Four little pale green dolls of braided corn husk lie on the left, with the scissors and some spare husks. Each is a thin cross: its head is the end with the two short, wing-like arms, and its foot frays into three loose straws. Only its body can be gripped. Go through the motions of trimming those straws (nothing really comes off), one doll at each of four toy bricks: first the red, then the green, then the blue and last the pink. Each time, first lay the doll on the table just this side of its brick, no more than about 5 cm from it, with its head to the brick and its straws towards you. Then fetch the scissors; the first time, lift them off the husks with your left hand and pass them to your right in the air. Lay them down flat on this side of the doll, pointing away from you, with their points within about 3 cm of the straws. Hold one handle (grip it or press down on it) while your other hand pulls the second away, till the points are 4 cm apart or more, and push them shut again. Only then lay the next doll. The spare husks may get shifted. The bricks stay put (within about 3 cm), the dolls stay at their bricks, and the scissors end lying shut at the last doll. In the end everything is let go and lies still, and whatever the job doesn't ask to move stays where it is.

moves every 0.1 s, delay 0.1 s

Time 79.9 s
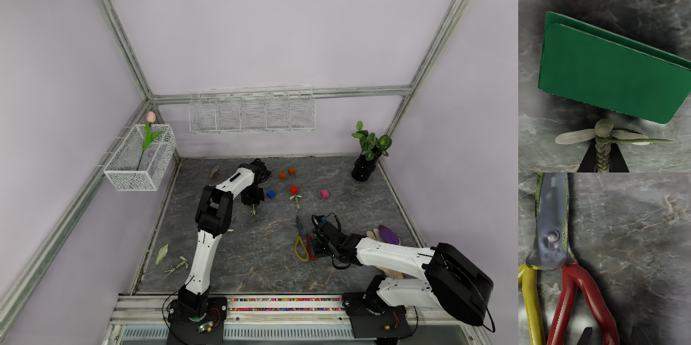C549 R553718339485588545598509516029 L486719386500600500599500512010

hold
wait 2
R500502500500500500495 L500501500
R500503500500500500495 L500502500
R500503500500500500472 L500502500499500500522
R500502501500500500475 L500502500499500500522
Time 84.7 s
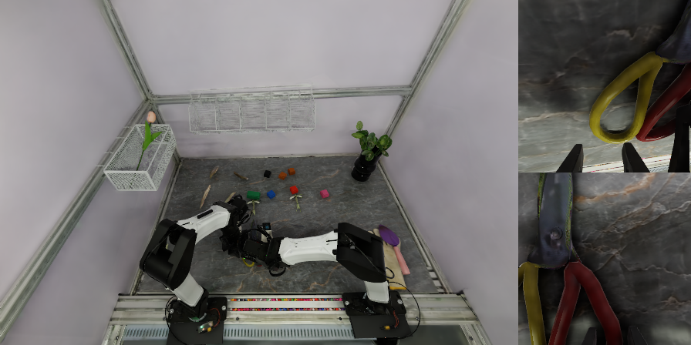C549 R499719332489588546599508508024 L477714326523594473597482519031

R502499496 L498513499498501503500
R502500497 L498511499498501503500
R503500498 L497509499498501503500
R503500499 L497508498498501503500
R503500499 L496507498498501503500
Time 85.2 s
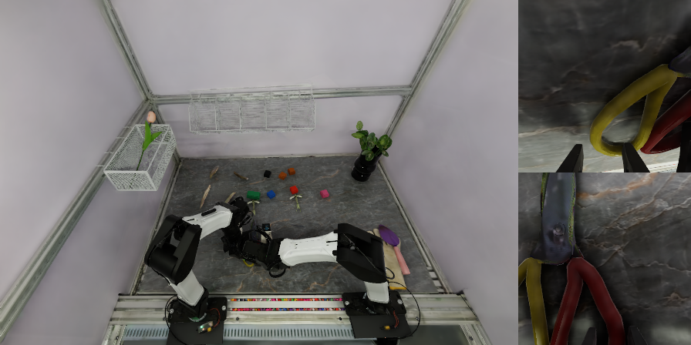C549 R499719331489588546599508508024 L478716326522593472597483519031

R503500499 L496506498498501503500
R503500498 L496506498498501503500
R503500499 L496506498498501503500
R503500499 L497505498
R502500499 L498503499
R501498499
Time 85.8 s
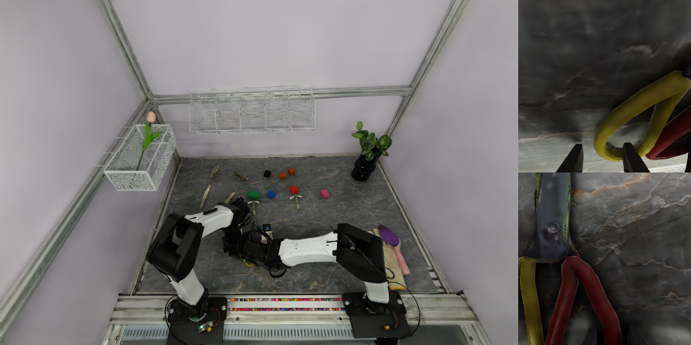C549 R499719331490588546599508508024 L477718325520593471597485519031

R500497500
R500498500
R499497500
R499497500
R499498500
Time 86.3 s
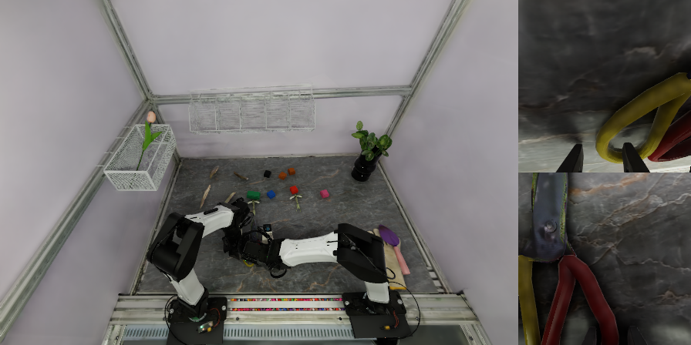C549 R500719331490588546599508508024 L477718325519594470597486519031

hold
hold
hold
hold
R499501500500499499476 L500500500500500500469
R499501500500499499476 L500500500500500500469
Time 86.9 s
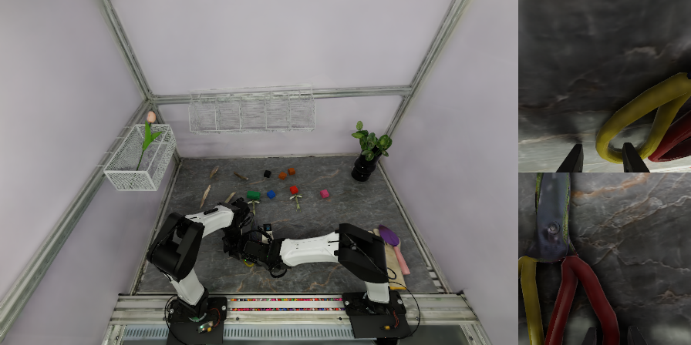C549 R500719331489588546599508508018 L477718325519594470597486519022

R500501500500499499488 L500500500500500500489
R500501500500500499488 L499500500500500500493
R500501500500500499488 L499500500500500500493
L499500500500500500493
R502500502500496500490
R504499504500492500490
R509499508500484499490
R512499510500476499490
